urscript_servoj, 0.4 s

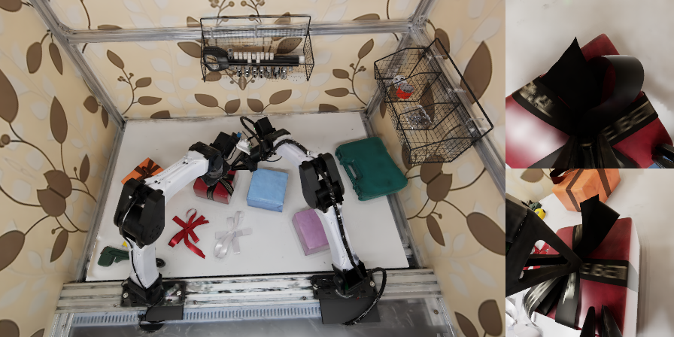R joints 24 140 112 -41 -57 -36, 420 43 87, -18 85 -49, 90 -6 -43, 6. L joints -33 115 90 -53 -14 -70, 386 111 90, 30 10 -95, 61 -78 11, 18. Camera -95 -26 951, 50 0 -86, -4 -100 -2
servoj([0.4243, 2.4447, 1.9551, -0.7077, -1.0029, -0.6252]) # right
rq_move(238) # right
servoj([-0.5695, 2.0017, 1.5702, -0.9216, -0.2507, -1.2235]) # left
rq_move(206) # left

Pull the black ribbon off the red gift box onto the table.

servoj([0.4285, 2.4815, 1.9599, -0.7108, -1.0098, -0.6268]) # right
rq_move(239) # right
servoj([-0.5654, 2.0011, 1.5735, -0.9470, -0.2257, -1.2170]) # left
rq_move(255) # left
